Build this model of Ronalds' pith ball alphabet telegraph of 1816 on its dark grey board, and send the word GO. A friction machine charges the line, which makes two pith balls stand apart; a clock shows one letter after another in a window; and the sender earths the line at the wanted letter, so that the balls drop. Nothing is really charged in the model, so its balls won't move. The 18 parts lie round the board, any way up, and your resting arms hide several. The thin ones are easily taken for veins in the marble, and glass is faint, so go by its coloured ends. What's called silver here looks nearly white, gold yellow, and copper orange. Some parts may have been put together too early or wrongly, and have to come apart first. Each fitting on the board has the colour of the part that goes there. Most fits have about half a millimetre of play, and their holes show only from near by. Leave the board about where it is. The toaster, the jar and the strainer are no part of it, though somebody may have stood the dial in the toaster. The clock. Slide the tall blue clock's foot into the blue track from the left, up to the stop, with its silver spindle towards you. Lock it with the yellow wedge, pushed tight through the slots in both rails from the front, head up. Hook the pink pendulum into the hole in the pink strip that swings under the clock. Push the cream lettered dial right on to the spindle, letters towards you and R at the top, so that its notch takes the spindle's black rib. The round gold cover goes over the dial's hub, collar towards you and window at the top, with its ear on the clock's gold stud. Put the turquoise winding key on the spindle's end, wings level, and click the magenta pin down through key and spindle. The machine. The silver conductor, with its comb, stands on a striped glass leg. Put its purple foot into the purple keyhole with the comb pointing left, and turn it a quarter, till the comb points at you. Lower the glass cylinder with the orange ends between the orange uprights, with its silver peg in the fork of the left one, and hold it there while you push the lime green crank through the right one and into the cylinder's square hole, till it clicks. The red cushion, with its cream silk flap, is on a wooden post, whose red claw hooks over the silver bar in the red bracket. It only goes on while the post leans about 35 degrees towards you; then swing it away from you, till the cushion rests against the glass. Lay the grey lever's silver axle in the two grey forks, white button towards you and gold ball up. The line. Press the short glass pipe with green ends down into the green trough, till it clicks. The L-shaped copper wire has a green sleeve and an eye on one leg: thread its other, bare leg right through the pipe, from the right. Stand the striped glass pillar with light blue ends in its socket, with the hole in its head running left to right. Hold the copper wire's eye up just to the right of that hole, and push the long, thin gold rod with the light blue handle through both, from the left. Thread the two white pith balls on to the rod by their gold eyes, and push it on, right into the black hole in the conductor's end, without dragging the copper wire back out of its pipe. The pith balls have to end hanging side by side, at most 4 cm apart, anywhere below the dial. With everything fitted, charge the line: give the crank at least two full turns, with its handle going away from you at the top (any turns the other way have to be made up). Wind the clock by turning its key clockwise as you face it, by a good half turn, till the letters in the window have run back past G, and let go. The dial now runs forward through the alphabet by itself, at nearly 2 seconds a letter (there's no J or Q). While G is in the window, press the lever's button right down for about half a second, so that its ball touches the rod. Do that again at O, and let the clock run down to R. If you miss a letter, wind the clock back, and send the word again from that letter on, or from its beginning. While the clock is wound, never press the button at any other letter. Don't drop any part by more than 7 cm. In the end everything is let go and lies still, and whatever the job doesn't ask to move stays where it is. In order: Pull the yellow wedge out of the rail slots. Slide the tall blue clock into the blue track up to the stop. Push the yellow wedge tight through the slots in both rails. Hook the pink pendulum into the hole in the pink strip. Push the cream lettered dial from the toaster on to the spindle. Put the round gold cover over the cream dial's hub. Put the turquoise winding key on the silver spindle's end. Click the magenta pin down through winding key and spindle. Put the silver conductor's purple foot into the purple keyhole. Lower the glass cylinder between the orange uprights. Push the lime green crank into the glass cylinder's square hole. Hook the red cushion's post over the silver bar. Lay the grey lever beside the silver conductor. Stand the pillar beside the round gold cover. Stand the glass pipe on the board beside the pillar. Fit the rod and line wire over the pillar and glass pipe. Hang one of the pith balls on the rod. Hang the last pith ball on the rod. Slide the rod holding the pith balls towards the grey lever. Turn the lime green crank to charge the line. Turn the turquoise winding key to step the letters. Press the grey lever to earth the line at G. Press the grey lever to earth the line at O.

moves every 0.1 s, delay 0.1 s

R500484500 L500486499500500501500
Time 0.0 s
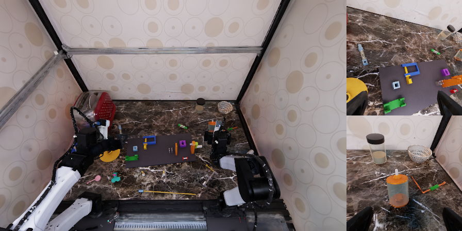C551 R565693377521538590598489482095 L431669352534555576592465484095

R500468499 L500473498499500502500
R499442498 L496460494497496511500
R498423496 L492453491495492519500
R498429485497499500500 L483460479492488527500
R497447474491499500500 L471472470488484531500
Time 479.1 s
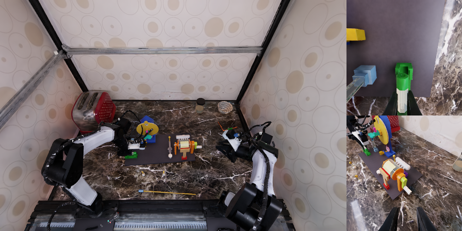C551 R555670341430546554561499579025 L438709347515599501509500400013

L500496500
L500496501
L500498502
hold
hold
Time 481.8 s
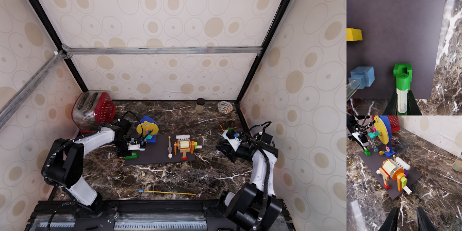C551 R555670341430546554561499579025 L438710346515599502508500400014

L500506501
L501506501
L501506501
L501507500
L500509500
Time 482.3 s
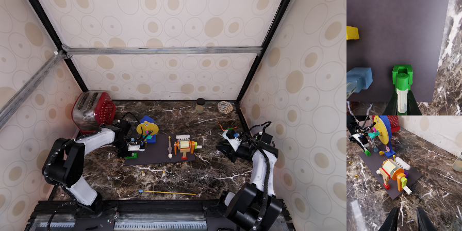C551 R555670341430546554561499579025 L438712347516599502509501400014

L500500500
L500500500
L500498500
L500498500
L500498500
L500499500
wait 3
L500506501
L500508501
L500509500
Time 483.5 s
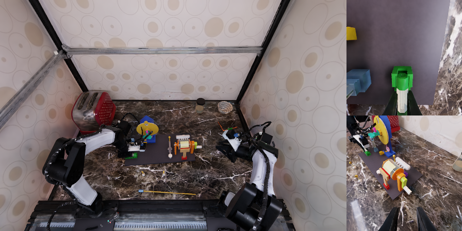C551 R555670341430546554561499579025 L438713346516599502508501400014

L500510500
L500510500
L500510500
L500510500
L500511500
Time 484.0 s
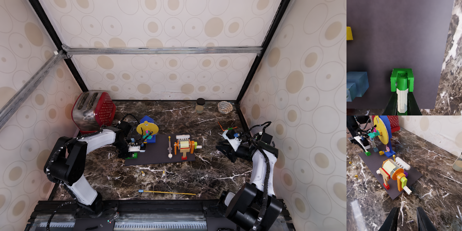C551 R555670341430546554561499579025 L438715346516599501509500400014

L500513500
L500515500
L500517500
L500518500
L500519500
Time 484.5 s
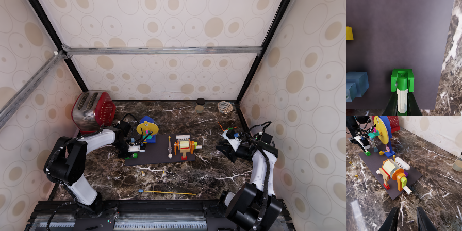C551 R555670341430546554561499579025 L438715347517599501509500400014

L500520500
L500520500
L500520500
L500520500
L500520500
L500500500500500500490
hold
L500500500
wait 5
L500500500500500500514
L500500500500500500508
L500500500500500500506
hold
hold
hold
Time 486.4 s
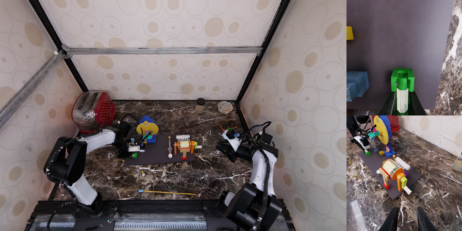C551 R555670341430546554561499579025 L438715347517599501509500400021

hold
L499491500
L497482499
L496474500
L496467502
L498473502
L499482500
L499491498
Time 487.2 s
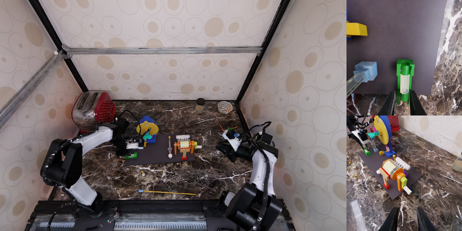C551 R555670341430546554561499579025 L437709347517599501510499401021

L499493499
L500493501
L500493502
L501493502
L501494502
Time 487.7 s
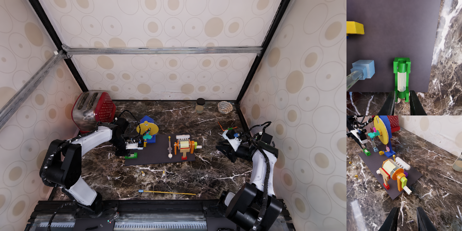C551 R555670341430546554561499579025 L436708346517599500510498400021

L501496502
L501499502
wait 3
L504494489499500499500
L508488477498499498500
L520483463498499495500
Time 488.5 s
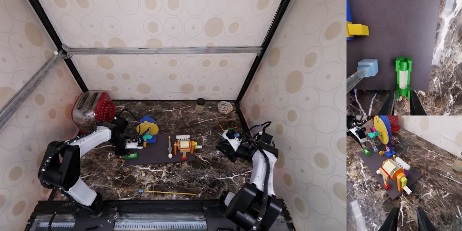C551 R555670341430546554561499579025 L436705346517598502509501400021

L530484451498499493500
L542490444496499490500
L550495444495498489500
L556499448496498488504
L560501452497497487500
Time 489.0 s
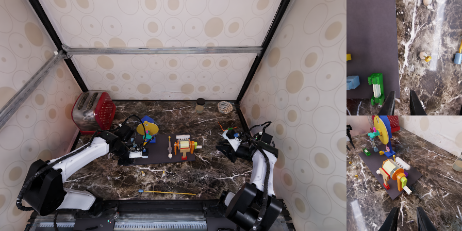C551 R555670341430546554561499579025 L450698329526597503503502400022

L562502457498497486500
L564503460498496485500
L567506463498496485500
L568508463499497485500
L565515467499497486500
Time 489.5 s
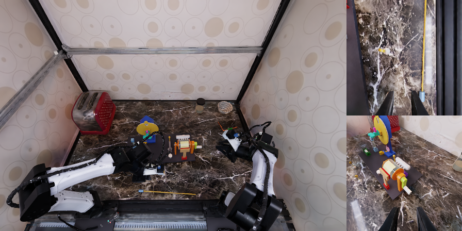C551 R555670341430546554561499579025 L474698309540592500496501400025

L561523471499497488500
L545530481499497493500
L533532488500497496500
L520522497500496496500
L512513501501496496500
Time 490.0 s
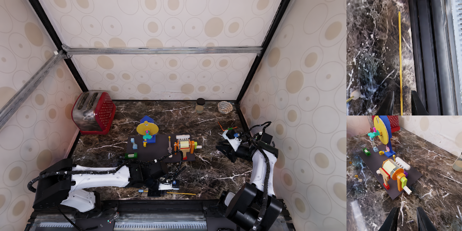C551 R555670341430546554561499579025 L492707297546589495492499400025

L507506503501497497500
L505505502501498498500
L503506501
L503506501
L501506500
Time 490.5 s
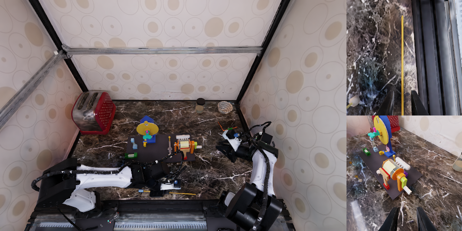C551 R555670341430546554561499579025 L494708297548587497494500400025

L500505500
L500503500
hold
hold
hold
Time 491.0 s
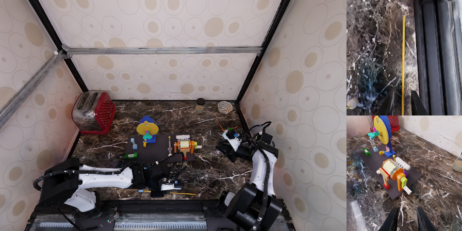C551 R555670341430546554561499579025 L494709298549587498495500400025

hold
L503508499
L507516499
L510520499
L511518500
L512512501
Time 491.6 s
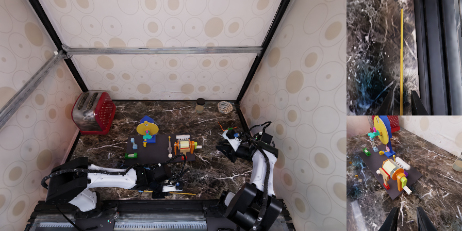C551 R555670341430546554561499579025 L495715297546588497494499400025

L510505501501499497500
L509504501
L507504501
L507506501
L506508501
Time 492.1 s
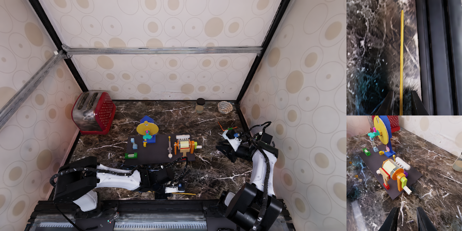C551 R555670341430546554561499579025 L498718297548588497495500400025

L506507501
L506505501
L505502501
L503502500
L501502500
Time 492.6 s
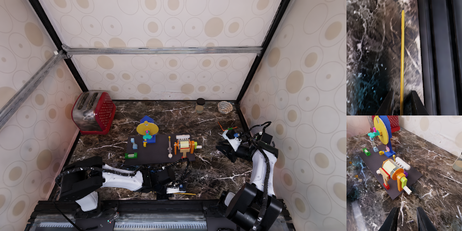C551 R555670341430546554561499579025 L500720297549587498495500400025

hold
hold
hold
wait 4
L499501500500500502475
L499502500500500502475
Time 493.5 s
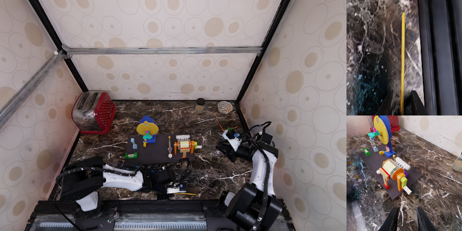C551 R555670341430546554561499579025 L501720297550587498495501400017

L498502499500500502491
L497501498
L496501498
L496502499
L496501499
L496502499
L496501499
L496501499
L497501499
L498501499
L498501499
L498501499
L498501499
L498501499
L498501499
L498501499
L498501499
L498501500
L498501500
L498501500
L498501500
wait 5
R506503508495510501500 L496493499499500501498
